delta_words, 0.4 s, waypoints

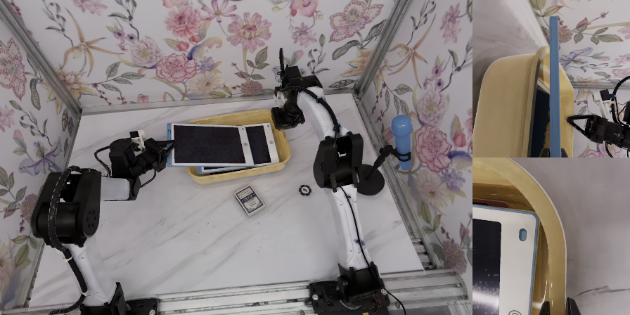R 140 779 637, -16 97 20, 97 12 21, 8. L -224 745 547, 61 23 76, 22 -97 11, 5. Camera 847, -2 84 55, 100 2 0

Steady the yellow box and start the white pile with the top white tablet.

R right 4 down 15 near 5 tipnear 3 cw 1 tipright 1 close 8 L left 9 up 77 near 19 tipaway 2 tipleft 4 close 5
